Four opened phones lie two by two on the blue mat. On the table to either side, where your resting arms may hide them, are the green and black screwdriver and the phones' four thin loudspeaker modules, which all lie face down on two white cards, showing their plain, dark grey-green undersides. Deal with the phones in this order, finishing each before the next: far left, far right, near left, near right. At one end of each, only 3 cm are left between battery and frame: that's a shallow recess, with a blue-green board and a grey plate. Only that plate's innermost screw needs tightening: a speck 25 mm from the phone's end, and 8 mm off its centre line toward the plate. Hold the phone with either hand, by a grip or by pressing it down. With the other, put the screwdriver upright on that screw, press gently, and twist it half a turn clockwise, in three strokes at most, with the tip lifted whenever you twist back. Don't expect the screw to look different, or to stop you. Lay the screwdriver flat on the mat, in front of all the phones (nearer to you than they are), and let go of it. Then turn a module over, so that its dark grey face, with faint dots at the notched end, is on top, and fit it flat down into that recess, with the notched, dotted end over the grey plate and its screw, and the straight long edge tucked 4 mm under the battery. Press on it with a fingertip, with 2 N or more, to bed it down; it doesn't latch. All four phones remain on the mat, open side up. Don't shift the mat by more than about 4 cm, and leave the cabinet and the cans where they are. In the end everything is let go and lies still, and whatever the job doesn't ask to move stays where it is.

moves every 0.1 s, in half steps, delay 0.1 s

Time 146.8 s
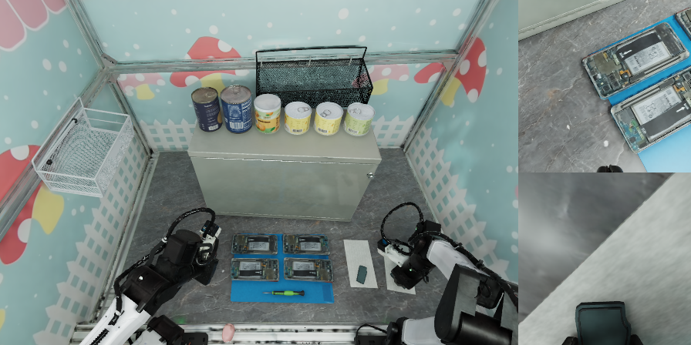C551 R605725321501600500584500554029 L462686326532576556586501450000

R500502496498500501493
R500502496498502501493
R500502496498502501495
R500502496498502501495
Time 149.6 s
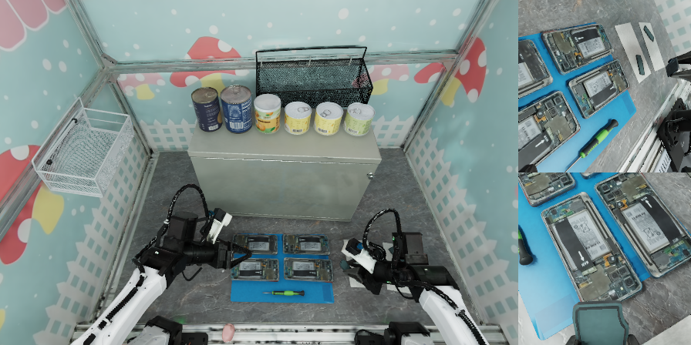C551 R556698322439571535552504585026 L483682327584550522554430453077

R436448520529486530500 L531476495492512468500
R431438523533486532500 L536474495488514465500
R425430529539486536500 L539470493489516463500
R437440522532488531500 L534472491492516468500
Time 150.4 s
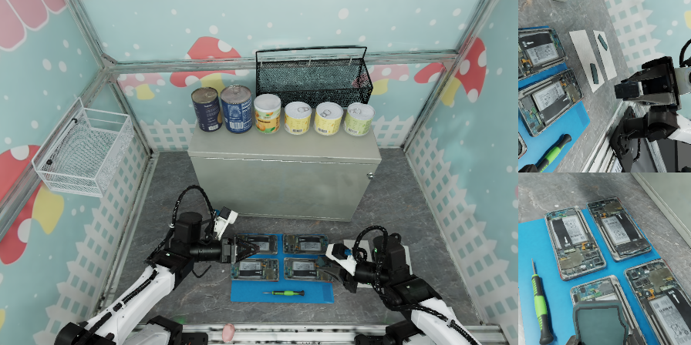C551 R537693323418546535538497592026 L491681328595529513532413463077

R426412528544486540500 L535462493494516463500
R440424523538488534500 L529468491498516470500
R441420525538490534500 L527468490498514470500
R443410525542492537500 L525460491499514469500
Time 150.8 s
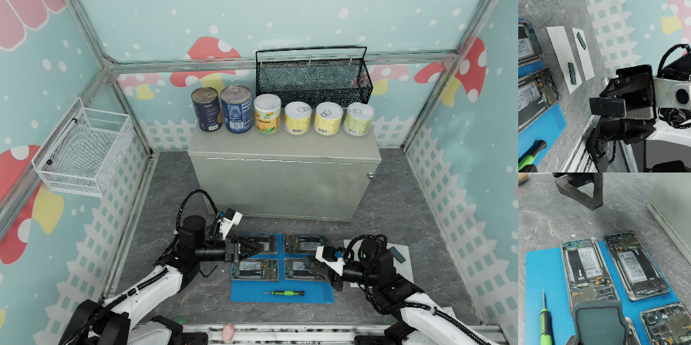C551 R527691323411534531531494595026 L495681328598518509520407469077

R439408521544490536500 L526466489498514470500
R458418520536496530500 L519470488501512477500
R467416522536498529500 L516464487505512479500
R470418520536500529500 L514466488508510480500
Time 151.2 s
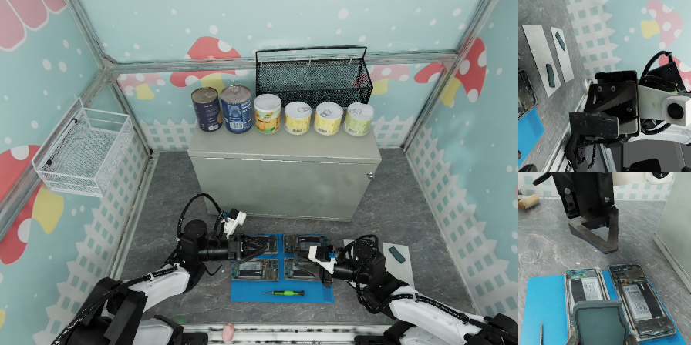C551 R520688324406522528526488596026 L498679328600507506509404474077

R471432518531498524500 L514478488504510482500
R474434516528500524500 L511484487501510486500
R477434517528500524500 L508480489504508486500
R478434514526500523500 L507480487504508486500
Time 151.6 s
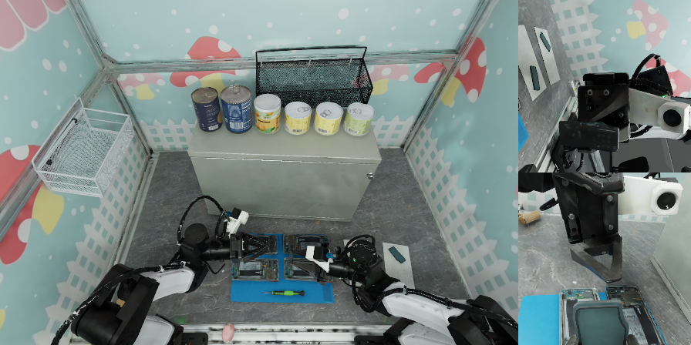C551 R516685325405514526524484596026 L500678328600501504502403475077

R478438514525500521500 L507484487504508486500
R478436514525500521500 L510488488503508489500
R483438516524502519500 L507486487504508491500
R489438517521504518500 L503486489505506493500
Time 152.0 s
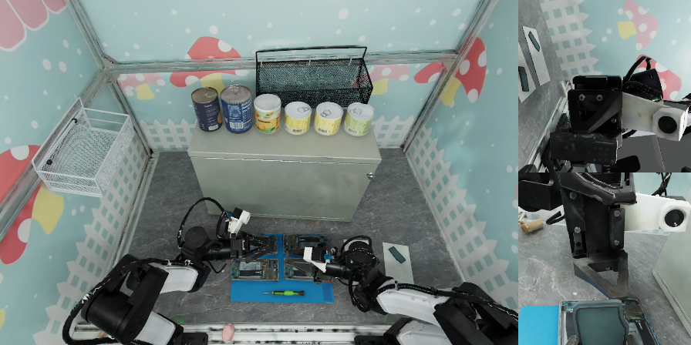C551 R513684325403510524522481596026 L501677328600496503497403477077

R491438516520504517500 L502490490506504494500
R492442515517504516500 L503494492505504497500
R492448515516504514500 L503498492504504498500
R492448515515504512500 L501500493
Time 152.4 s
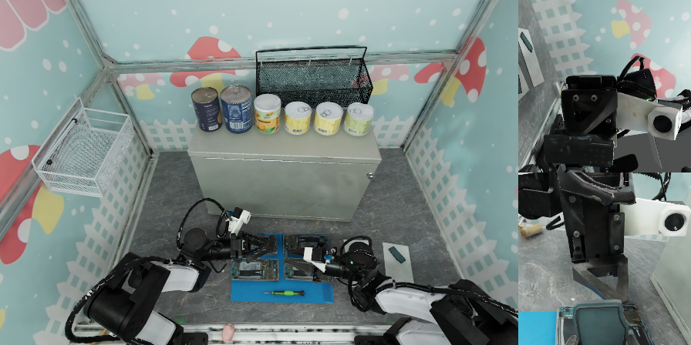C551 R513683325403507524522479595026 L501676328600494502495403475077

R494454514513504511500 L500500496
R495464512512504510500 L500500496
R498478505507502505500
R501490502
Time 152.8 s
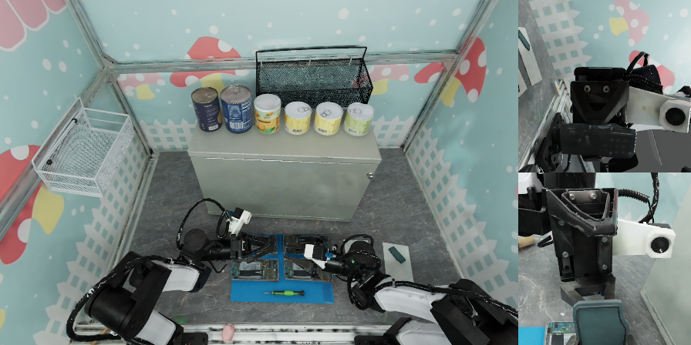C551 R512678326403502525524475594026 L501676327600493501494404474077

R500496500
hold
hold
hold
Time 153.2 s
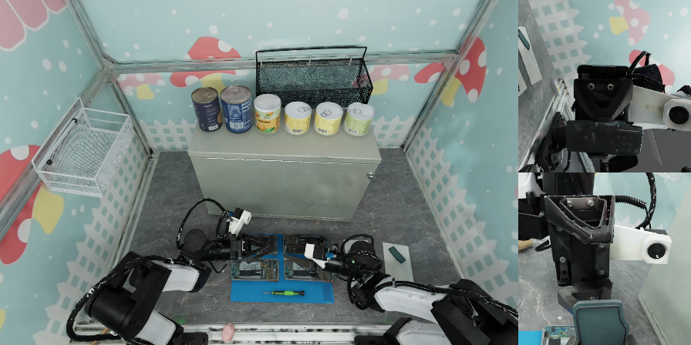C551 R512677326403500526525474593026 L501676327600493501494404474077

hold
R500504500
R500504500
R500506500
R500504500
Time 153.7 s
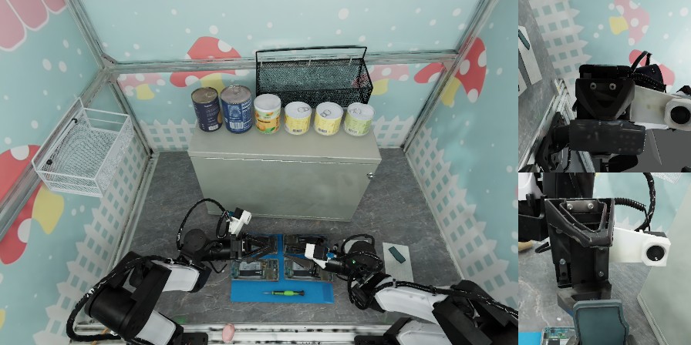C551 R512676326403500526525474593026 L501676327600493501494404474077

hold
hold
hold
hold
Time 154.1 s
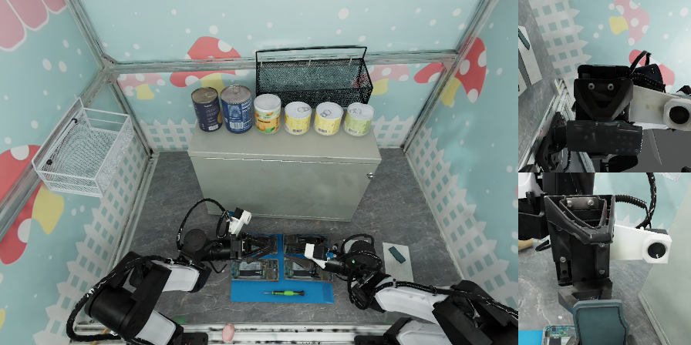C551 R512677326403501526525475594026 L501676327600493501494404474077

hold
L516502501504500498500
L530502500508500498500
L538502503510500497500
L527494513513496495500
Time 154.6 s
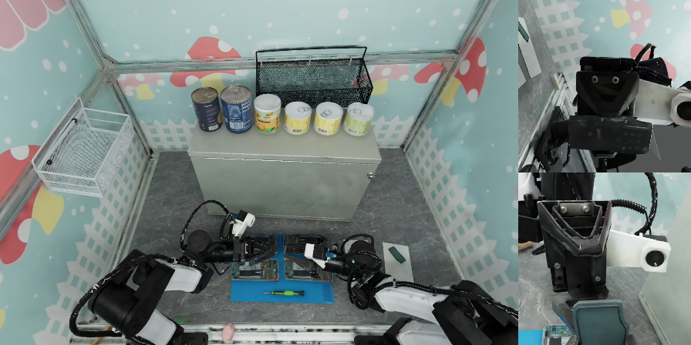C551 R512677326403501526525475594026 L504678324600494497494403476077

L524484519512492493500
L522480520512492493500
L523478517512494493500
L519480519511494494500
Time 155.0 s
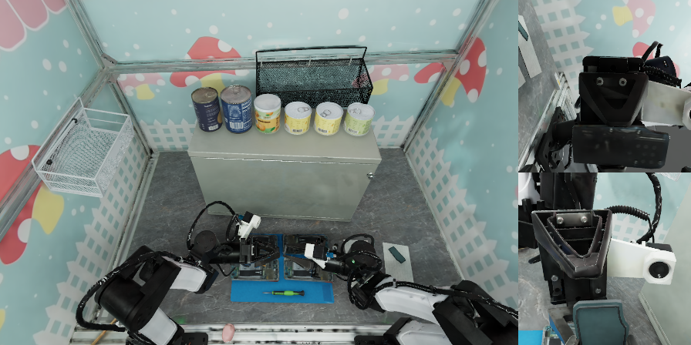C551 R512677326403501526525475594026 L508678324600494497494404475077

L518484517509494495500
L517486516507494496500
L517488516507494496500
L516488517505494497500
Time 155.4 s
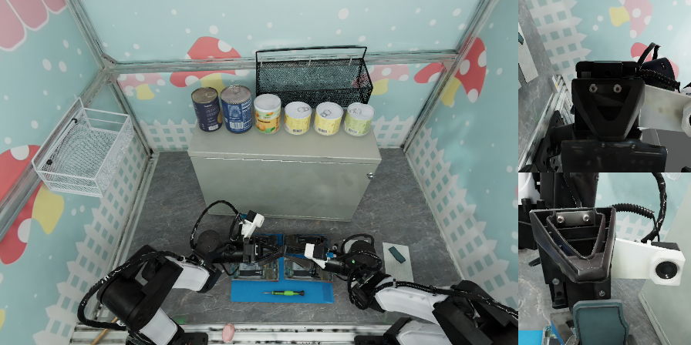C551 R512677326403501526525475594026 L510677324600493497493404473077

L512490519505494497500
L508490519505494497500
L507492517505494497500
L506492515505496497500
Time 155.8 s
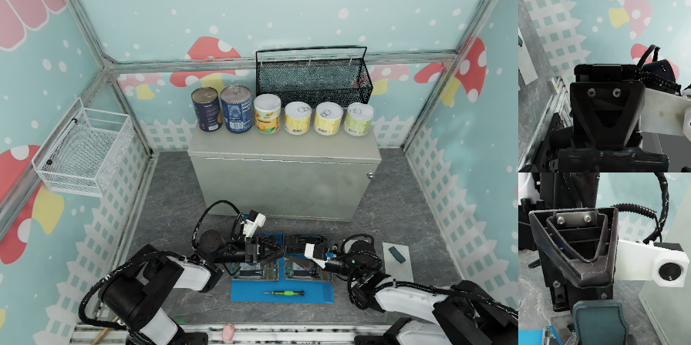C551 R512677326403501526525475594026 L511677324600493498493404472077

L506490515505496497500
L504490512505496497500
L502492508
L500496504
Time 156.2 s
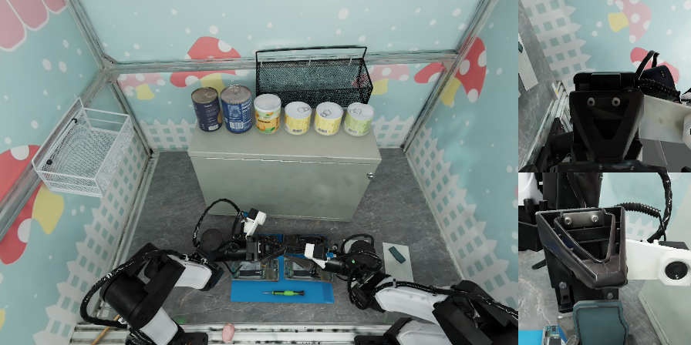C551 R512677326403501526525475594026 L512676326600492499492405471077

hold
hold
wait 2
L500498500500500500495
L500498500500500500495
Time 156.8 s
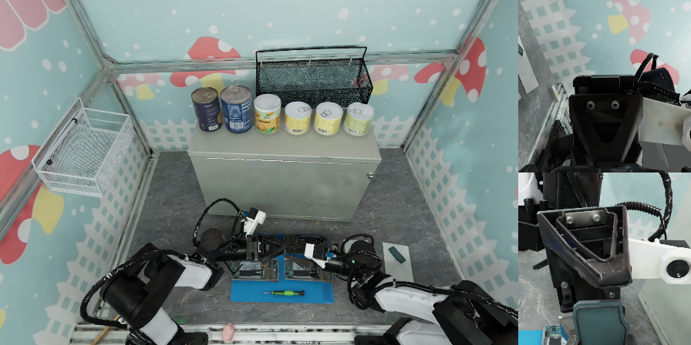C551 R512677326403501526525475594026 L512676326600492500492405470076

L499498498500500500492
L499500498500500500492
L499500498500500500492
L499500498500500500492
